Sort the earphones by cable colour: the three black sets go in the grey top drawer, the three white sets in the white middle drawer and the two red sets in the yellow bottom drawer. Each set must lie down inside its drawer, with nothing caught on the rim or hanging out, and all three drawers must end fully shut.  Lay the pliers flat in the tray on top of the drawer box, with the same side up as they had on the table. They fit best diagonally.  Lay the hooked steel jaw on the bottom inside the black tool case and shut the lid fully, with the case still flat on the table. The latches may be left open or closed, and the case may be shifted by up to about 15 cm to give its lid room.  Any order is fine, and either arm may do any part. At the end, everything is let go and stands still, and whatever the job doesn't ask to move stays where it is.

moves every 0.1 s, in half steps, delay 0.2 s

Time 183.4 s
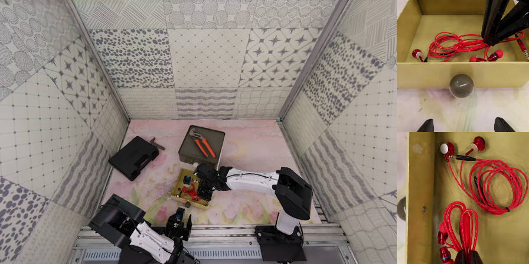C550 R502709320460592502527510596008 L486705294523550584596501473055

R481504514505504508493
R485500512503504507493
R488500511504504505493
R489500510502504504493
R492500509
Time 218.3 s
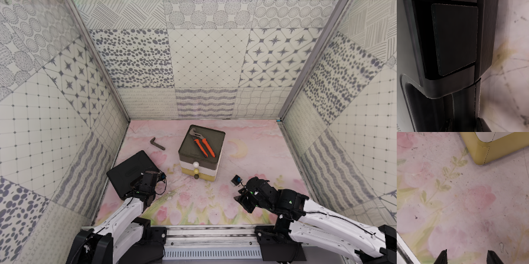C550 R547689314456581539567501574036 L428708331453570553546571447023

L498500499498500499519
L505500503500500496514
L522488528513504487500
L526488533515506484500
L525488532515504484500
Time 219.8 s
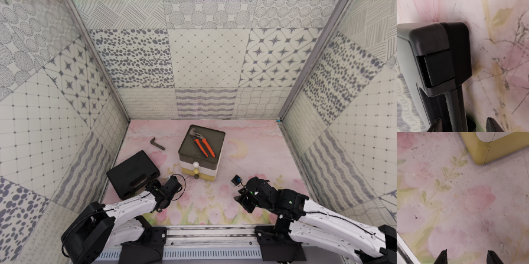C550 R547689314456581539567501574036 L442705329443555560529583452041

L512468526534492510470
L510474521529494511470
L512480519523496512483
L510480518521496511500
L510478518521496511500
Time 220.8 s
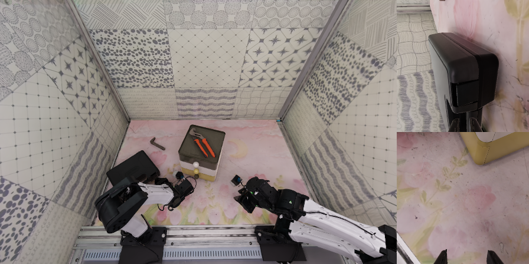C550 R547689314456581539567501574036 L448702336435534568521594474011

L496488500507500507500
L496488500506500506500
L496490500505500508500
L496492500503500507500
L497494498
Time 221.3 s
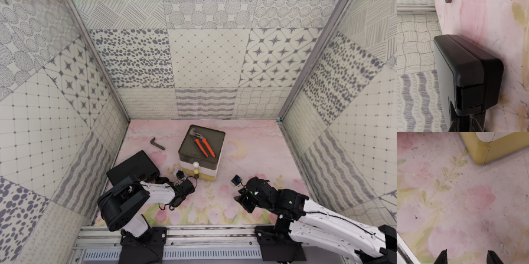C550 R547689314456581539567501574036 L449701337435531569521595477011

L497498498
hold
L497502498
L497502498
L497502498
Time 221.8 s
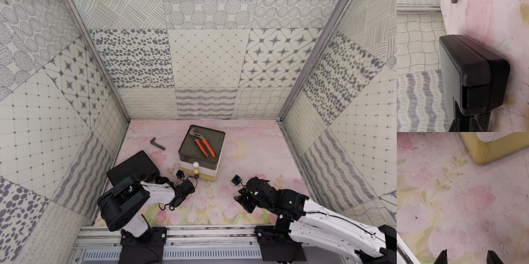C550 R547689314456581539567501574036 L448700337434529570519596479011

L497502498
L497502498
L497502498
L499502497
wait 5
L492504509
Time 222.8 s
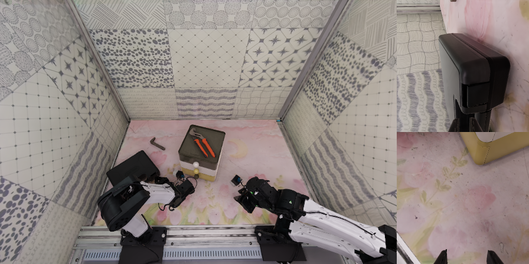C550 R547689314456581539567501574036 L448700336434529569518596477011

L483506515501502498500
L481506519
L488502526504504493500
L501498532505506492500
L504500531505506492500
L509498527505504492500
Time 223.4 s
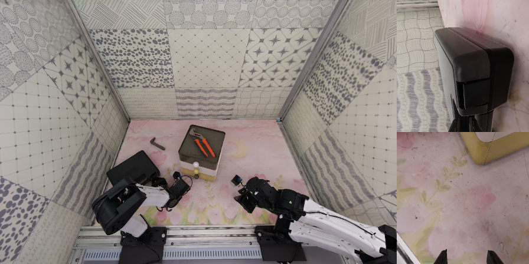C550 R547689314456581539567501574036 L443702337433528569515596475011

L507500526506504490500
L504504524505504492500
L498508522503504492500
L503506518503504492500
L510500518505504492500
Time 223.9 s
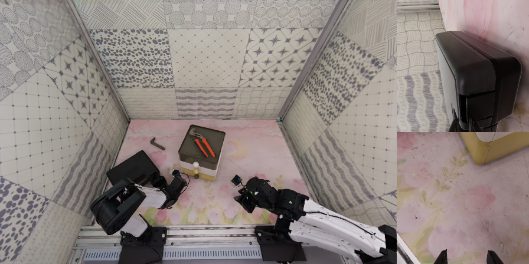C550 R547689314456581539567501574036 L442703340433528569515596476011

L512498515505504492500
L509500513505502492500
L509498513505502492500
L507498511505502492500
L506498509504502493500
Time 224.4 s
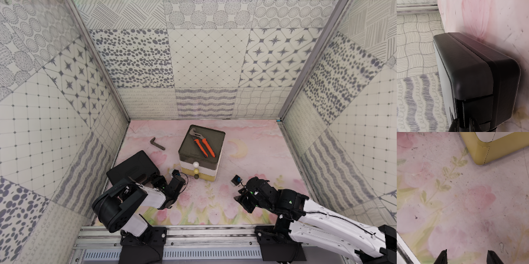C550 R547689314456581539567501574036 L442703341434528570515596476011

L503500507503500495500
hold
hold
hold
hold
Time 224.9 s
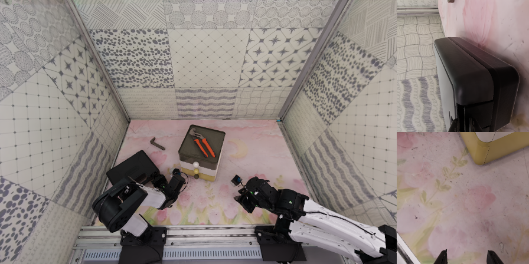C550 R547689314456581539567501574036 L443703342436529571518596477011

hold
L500508500
L500514500
L504524498492504497500
L510534495484510495500
L509532494484510495500
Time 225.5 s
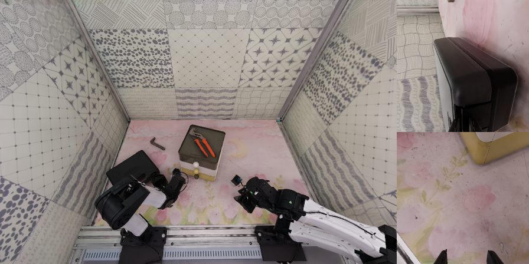C550 R547689314456581539567501574036 L443704342435528571518596479011

L509530494484510495500
L509530494484510495500
L509530494484510495500
L512532489484508495500
L515532484484508495500
L517532480484508495500
L519532477484508495500
L518528476485506498500
L517528473485506498500
